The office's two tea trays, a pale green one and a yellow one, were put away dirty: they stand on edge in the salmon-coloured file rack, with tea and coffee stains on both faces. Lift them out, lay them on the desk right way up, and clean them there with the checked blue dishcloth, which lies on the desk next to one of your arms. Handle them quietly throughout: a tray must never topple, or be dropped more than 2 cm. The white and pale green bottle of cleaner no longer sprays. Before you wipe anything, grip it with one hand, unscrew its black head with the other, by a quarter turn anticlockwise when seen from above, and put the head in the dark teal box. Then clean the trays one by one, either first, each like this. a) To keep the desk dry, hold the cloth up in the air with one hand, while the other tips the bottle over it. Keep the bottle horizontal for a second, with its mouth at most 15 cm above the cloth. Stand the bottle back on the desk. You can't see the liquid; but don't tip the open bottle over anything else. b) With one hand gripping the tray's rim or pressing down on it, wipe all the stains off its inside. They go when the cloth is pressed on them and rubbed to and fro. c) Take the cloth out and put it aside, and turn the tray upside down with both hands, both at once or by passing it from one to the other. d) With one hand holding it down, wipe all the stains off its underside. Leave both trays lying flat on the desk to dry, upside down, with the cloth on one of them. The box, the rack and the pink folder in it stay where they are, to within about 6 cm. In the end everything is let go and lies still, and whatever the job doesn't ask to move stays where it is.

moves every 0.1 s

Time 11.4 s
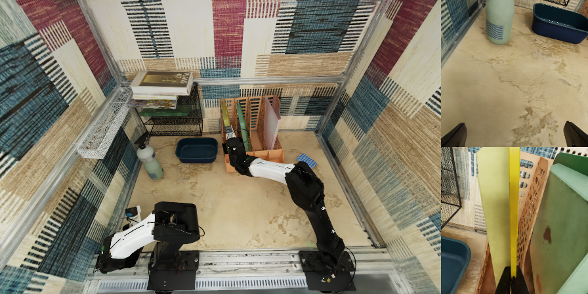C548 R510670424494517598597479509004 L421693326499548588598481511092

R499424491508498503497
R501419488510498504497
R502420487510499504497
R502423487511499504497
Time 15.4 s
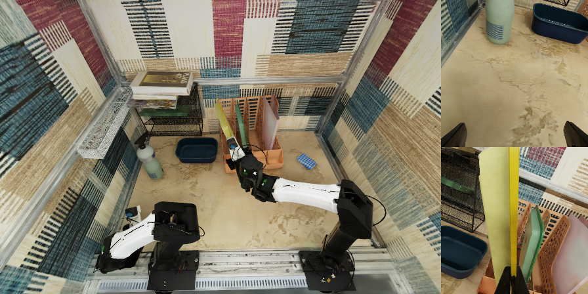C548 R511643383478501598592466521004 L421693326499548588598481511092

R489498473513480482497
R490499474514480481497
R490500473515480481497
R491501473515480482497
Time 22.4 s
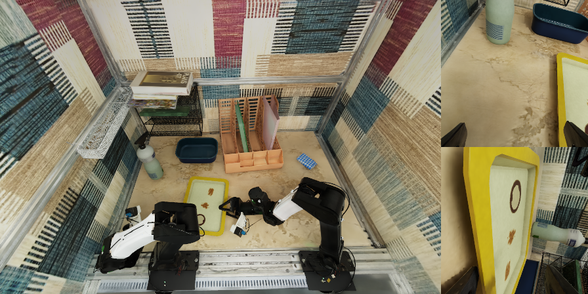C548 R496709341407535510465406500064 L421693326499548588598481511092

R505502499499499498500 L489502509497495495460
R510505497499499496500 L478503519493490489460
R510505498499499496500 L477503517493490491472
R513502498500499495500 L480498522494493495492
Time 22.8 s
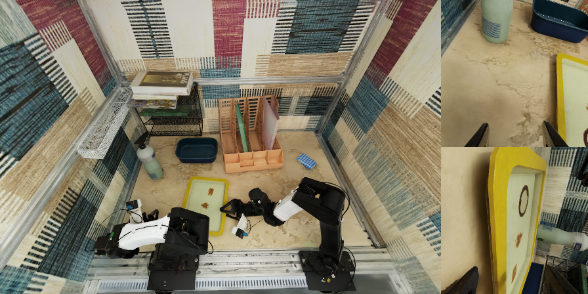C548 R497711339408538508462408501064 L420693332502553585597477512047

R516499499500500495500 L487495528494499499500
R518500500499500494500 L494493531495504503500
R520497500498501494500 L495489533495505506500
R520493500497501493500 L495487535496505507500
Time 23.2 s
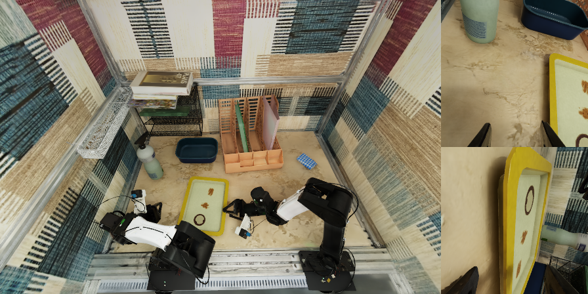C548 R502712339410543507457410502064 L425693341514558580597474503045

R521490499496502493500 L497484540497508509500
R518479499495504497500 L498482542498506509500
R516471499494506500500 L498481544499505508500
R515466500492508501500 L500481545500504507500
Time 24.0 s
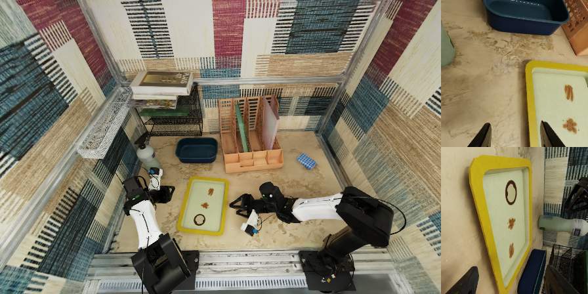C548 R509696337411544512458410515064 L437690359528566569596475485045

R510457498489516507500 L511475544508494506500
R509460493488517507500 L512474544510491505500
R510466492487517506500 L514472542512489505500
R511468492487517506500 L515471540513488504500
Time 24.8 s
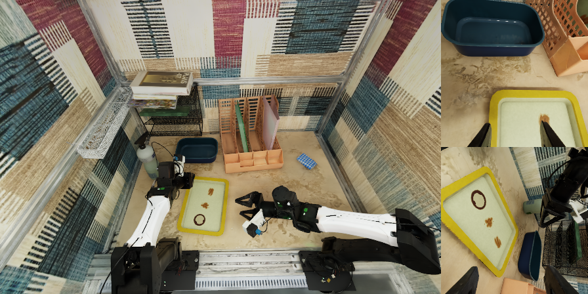C548 R513677330410536525475411539064 L458686373525564573597480484045

R507467501492515508500 L514475531513489501500
R506456497492516511500 L527474532514491501500
R505457500494514511500 L518472529514491500500
R506458502494514512500 L517467532515490499500
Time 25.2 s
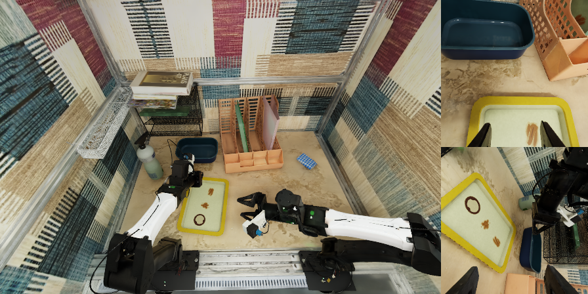C548 R514670327411534532484414548064 L467687376522564574597482487045

R507461503493515511500 L520463535517490498500
R507458499492516512500 L531462537517491498500
R506460501494514512500 L523465531515492498500
R507460503494515513500 L521465532515490497500
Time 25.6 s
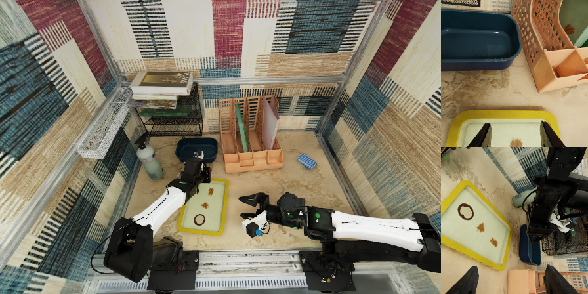C548 R514663325413531538494417555064 L477685381520561577598484487045

R509463503493516513500 L524465532516490497500
R509459500492516514500 L533466534516490497500
R508461502494513513500 L524468529515492497500
R509461504493514513500 L522466529516490496500
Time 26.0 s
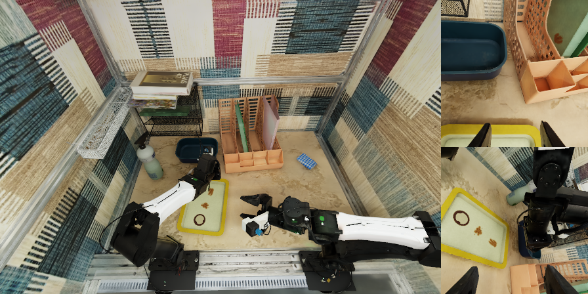C548 R515657323415528544505420560064 L487683385518558580598486489045

R510463503492515513500 L525464529516489496500
R510461499491516514500 L535464531517489497500
R509465501493514513500 L528467527515491496500
R511466503493514513500 L525468525516489496500
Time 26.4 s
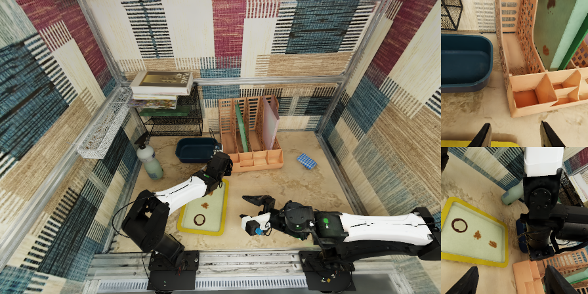C548 R515652320417526549514425564064 L498681389515554583599488490045

R512467503492515513500 L527469524517487497500
R511464500492515514500 L536468525518487498500
R510466502493514513500 L531470521516489497500
R510468503493514512500 L527469520517487496500
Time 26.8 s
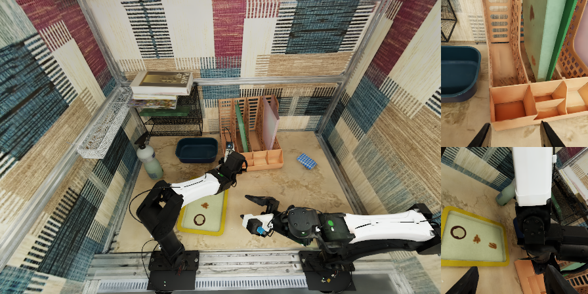C548 R516646318420523555527431567064 L509679392509547588600493494045

R511470503492515512500 L528468519518486497500
R511468500491515513500 L536469519519485497500
R511471502492513512500 L531473515516487497500
R511472503492514512500 L528474513516487497500
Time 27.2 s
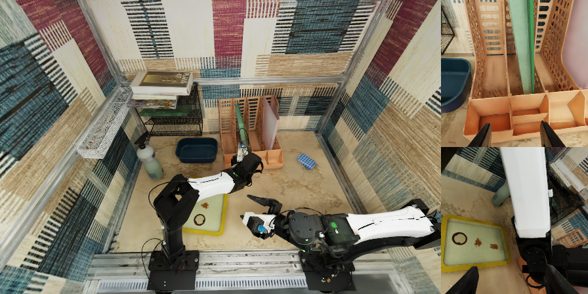C548 R516641316424522560537438569064 L522676395503539592600496499045

R511473502492514511500 L527474514517485497500
R511470499491514512500 L534474514518485497500
R511473502492513511500 L529478510515487497500
R512473503492514512500 L528479509515487498500
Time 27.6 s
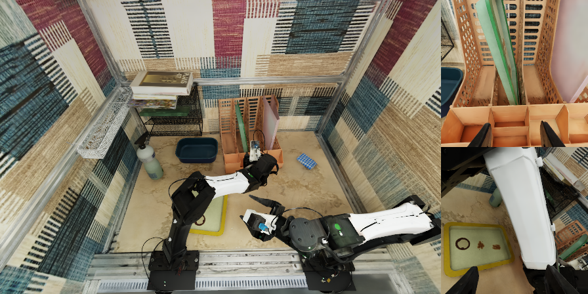C548 R516636313427522565546445570064 L533674397495529596600498505045

R512474502491514512500 L528477510516486498500
R511472500490514513500 L534477511517486498500
R511469501488516515500 L523482506513488498500
R512468503486518517500 L508486503509491498500
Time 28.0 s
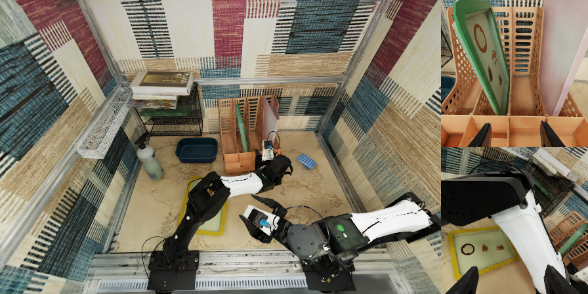C548 R516631311432523569556456570064 L544672399489519598599499511045

R510468506485519518500 L495486504507492497500
R510469509484520519500 L494485505506493496500
R511472513484521519500 L495486506506494495500
R511474514484522518500 L496487506506494495500
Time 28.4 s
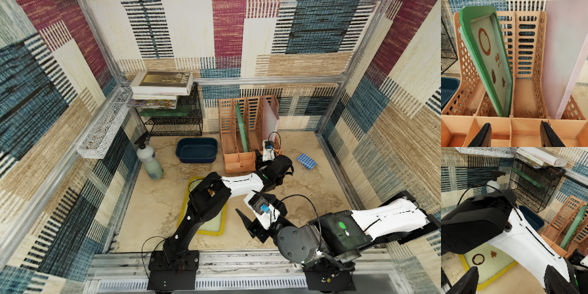C548 R515624311438525575570474567064 L544671399486517598599500514045

R512476515485521517500 L497490505505495496500
R513479516487520515500 L499495503503497497500
R515483516489518513500
R516488515494514509500 L500502501
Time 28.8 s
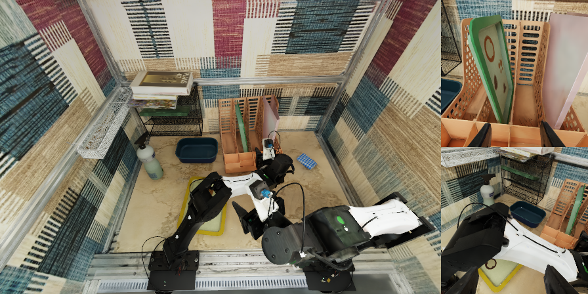C548 R513618312446530579582496557064 L543668399483513598598495518045

R516488514496513508500 L501502501
R515487514496512507500
R512483514496512509500
R511483514496513509500
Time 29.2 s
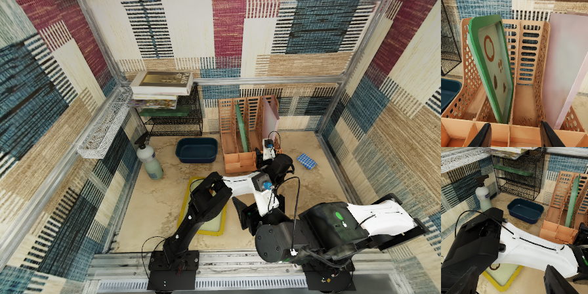C548 R514616313451533581586504551064 L543668399483513598598495518045

R511485513496512508500
R511487511498510506500
R513491511500508503500
R514492510502506502500
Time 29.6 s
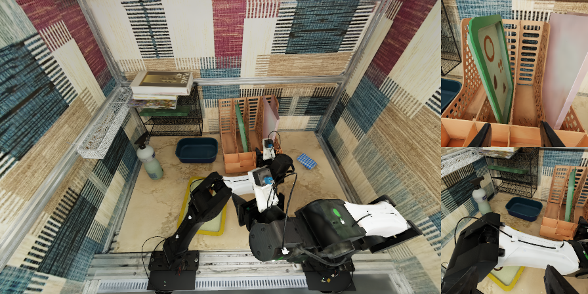C548 R514615314454535582588510546064 L543668399483513598598495518045

R512491509502505502500
R510490509503505503500
R510490509503505503500
R509490508503504503500
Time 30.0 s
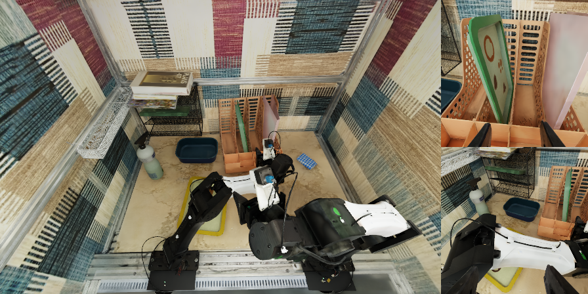C548 R515615315456534583589509544064 L543668399483513598598495518045

R508491506502503502500
R506492504501502502500
R505494502
R503498501
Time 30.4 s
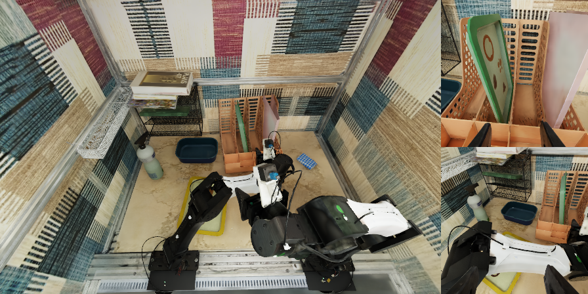C548 R516613316457532585590511542064 L544668399483514598598496517045

hold
hold
hold
hold
R499502499
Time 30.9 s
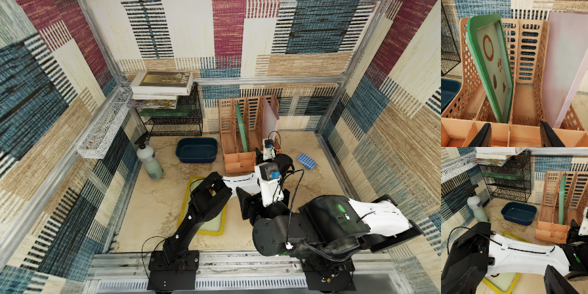C548 R517612317457532585590511541064 L544668399483514598598496517045

R499502499
R499502499
R498502499 L498496506504503495492
R498502499 L497492513508506489492
R498502499 L487499520510507488495
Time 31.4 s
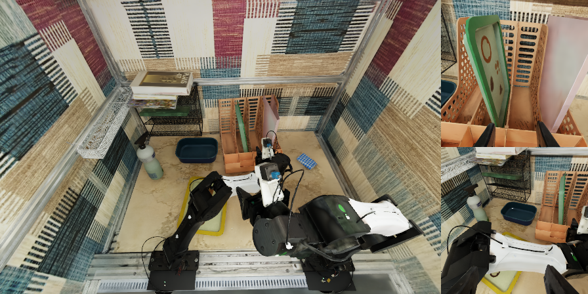C548 R517612317457532585590511541064 L543668402486512598598490515038

R498502499 L478506524510507489500
R498502499 L483502517508505492500
R498502499 L483501516507505493500
R498502499 L484503516506505494500
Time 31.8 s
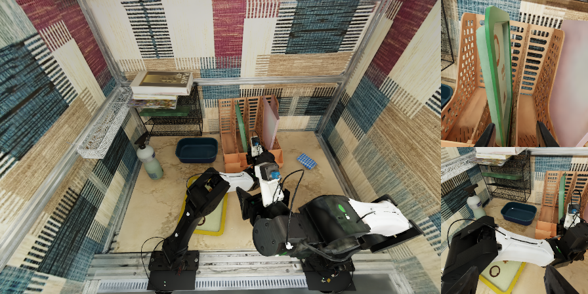C548 R517612317457532585590511541064 L535672410488507599598483513038

R499502499 L487509512504504497500
R499502499 L486511516502503499500
R499501499 L486512519
L490513520501502501500
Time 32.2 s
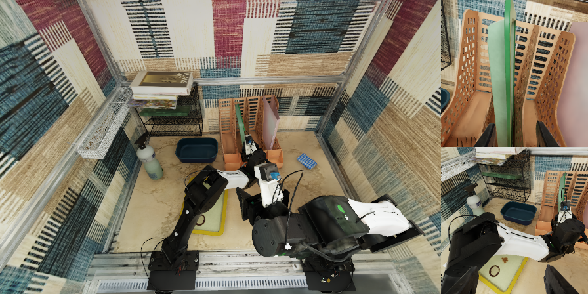C548 R517613317457532585590511541064 L529674416490505599597480511038

L493512520
L499507517
L503498515
L504493508
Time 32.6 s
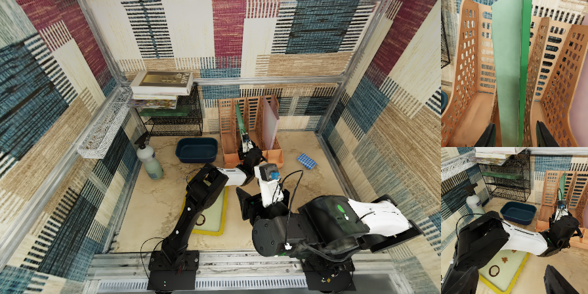C548 R517613317458532585590511541064 L527677422490505599597480511038

L503496504
L503501500
L502502499
L502501499
L502502499
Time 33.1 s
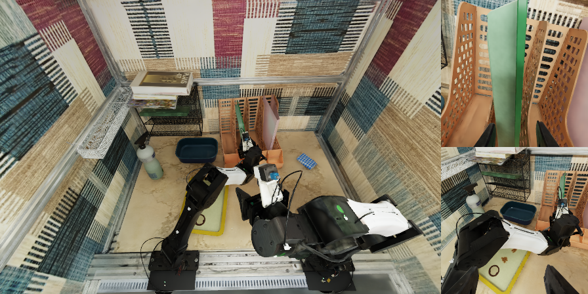C548 R516613317458532585590510541064 L528676423490505599597480510038

L502501499500500502462
L501501499500500501462
L501501499500500501485
hold
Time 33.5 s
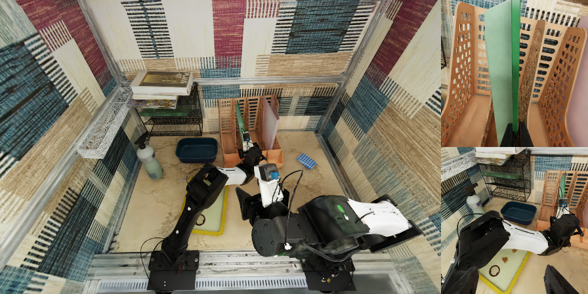C548 R517613317457532585590511541064 L528677423491505599598481510004

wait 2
L500495500499500501497
L500490501498500502497
L499471501
L497454501
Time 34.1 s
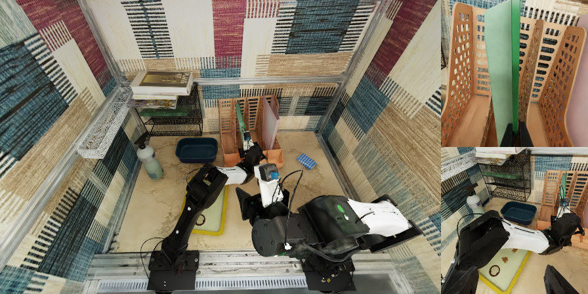C548 R516613317457532585590511541064 L529676423491506599598483510004

L494436499
L491419498501500498497
L491425497504500495497
L490427495506499494497
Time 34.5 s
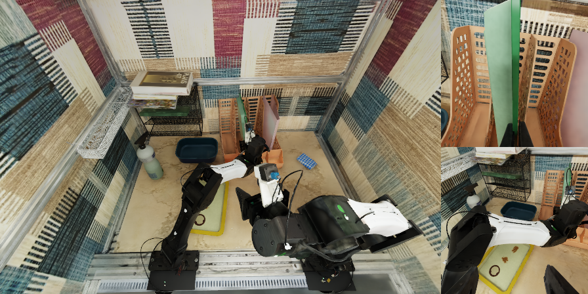C548 R516613317457532585590511541064 L529665424491509599599487510004

L489437493505499494497
L490452495504499495497
L491458495504499495497
L491460495505499494497
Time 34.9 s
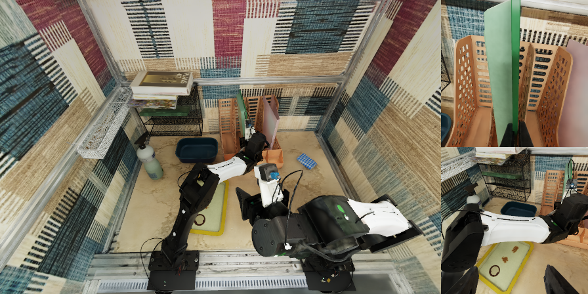C548 R516613317457532585590511541064 L528660423491510599599488510004

L491460495506499494497
L491458495507499493497
L491457496507499492497
L492460496507499493497
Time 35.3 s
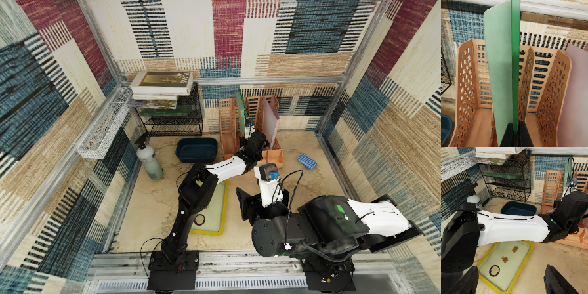C548 R516613317457532585590511541064 L528657423491509599599487510004

L494469497505499494497
L496485499503499496497
L498500501
L500509502
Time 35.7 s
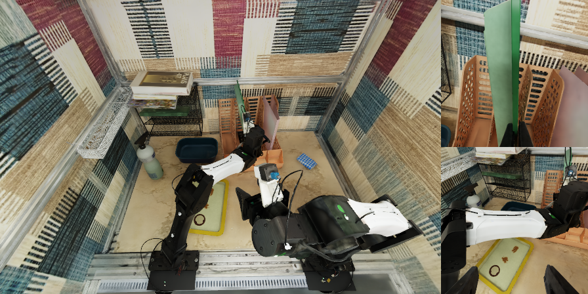C548 R516613317457532585590511541064 L526647422491504600598481509004

L501510502
L502510501
L502509501
L502509501
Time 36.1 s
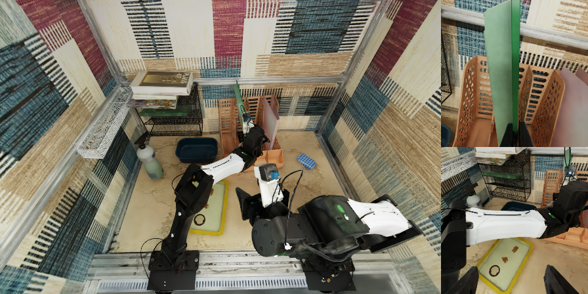C548 R516613317457532585590511541064 L526647422491504599598480510004

L502509501
L502509501
L502509501
L502509501
L500507488499499501497
L498504475500497500497
L498500462500496500497
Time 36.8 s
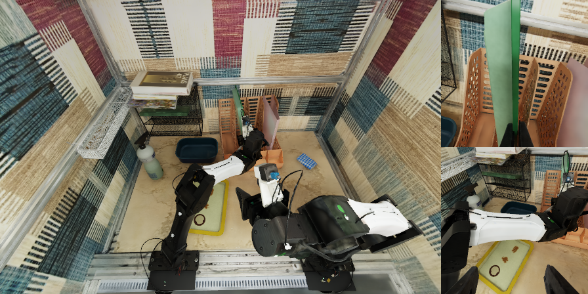C548 R516613317457532585590511541064 L525654420489507599598484512004

L501485451501498498497
L498468446504497496497
L497468459503498496497
L497474461502500496497
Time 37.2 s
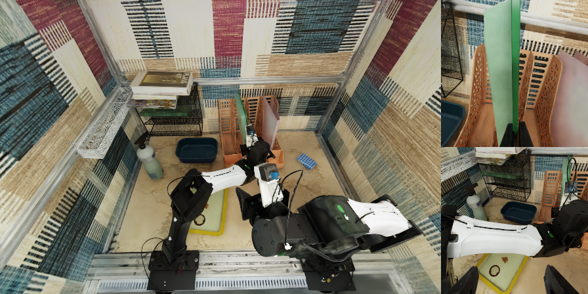C548 R516613317457532585590511541064 L528652406489506599598483512004

L497481460501502496497
L496485459499503497497
L496481458498508494497
L496478458497513492497
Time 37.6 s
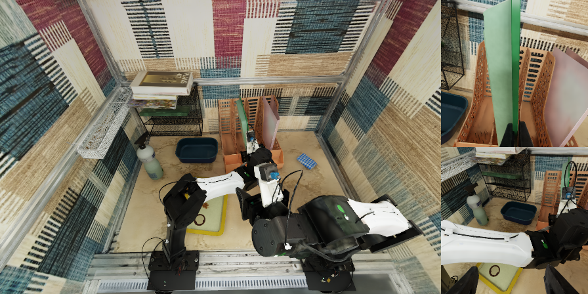C548 R516613317457532585590511541064 L528651396493508599598481509004

L488479465494518491497
L485479472493522490497
L481480480491524488497
L477483485490525488497
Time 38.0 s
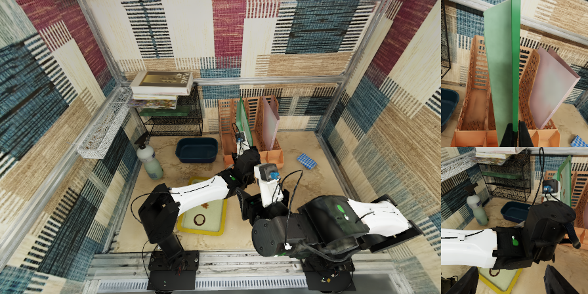C548 R516613317457532585590511541064 L523646388510512599596472494004

L473487487488525487497
L474491485487525487497
L480497479486525486497
L485502475486524486497
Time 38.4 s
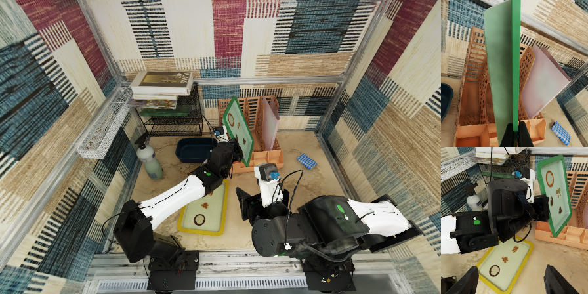C548 R516613317457532585590511541064 L510641387531520593587455481004

L492510469485524486497
L497513465484524486497
L501516462483524485497
L504516459483524485497
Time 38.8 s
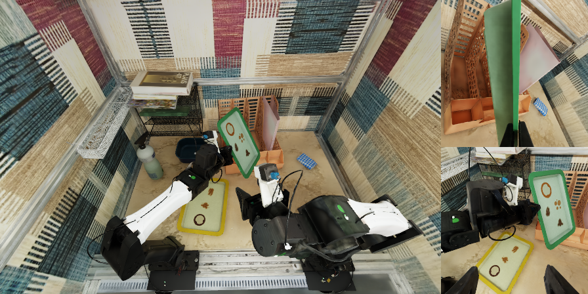C548 R516613317457532585590511541064 L506647380550528582576440475004

L505516458484524485497
L506516457484524485497
L507515458484523485497
L508514460485523485497
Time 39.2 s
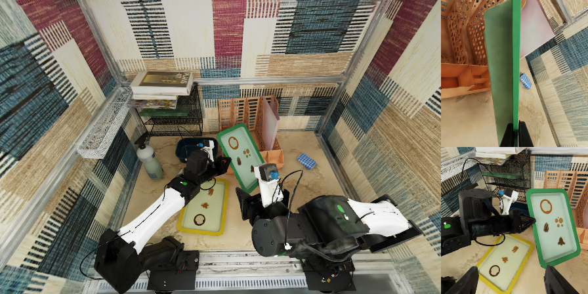C548 R516613317457532585590511541064 L506655370567534566563426474004

L513513463486522486497
L517512467486521486497
L526511472487521486497
L532510477487520486497
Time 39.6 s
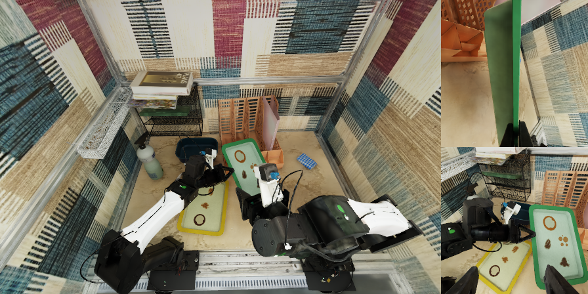C548 R516613317457532585590511541064 L510664363580536548550416479004

L537513482487520487497
L541514482487519488497
L535505483492517490497
L536503483492517490497
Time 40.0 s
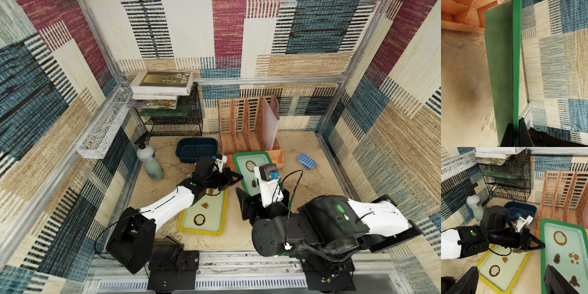C548 R516613317457532585590511541064 L520673360588536531542410488004

L536503484492517490497
L535503485493516490497
L536505485492516491497
L537502487493516490497
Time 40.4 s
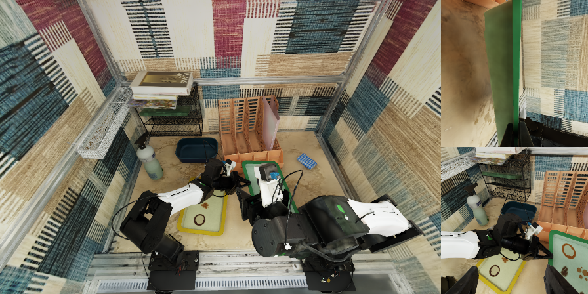C548 R516613317457532585590511541064 L529682357592536516537407496004

L532497489495514490497
L530500491496513491497
L528501493498513491497
L525505495499511492497
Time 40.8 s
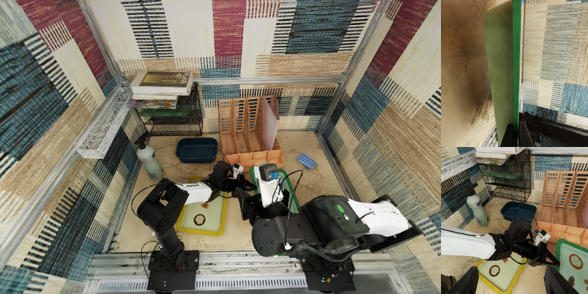C548 R516613317457532585590511541064 L535689356594534506534406501004

L521510494500509493497
L514508493501507494497
L510506493502507495497
L507506492502506496497
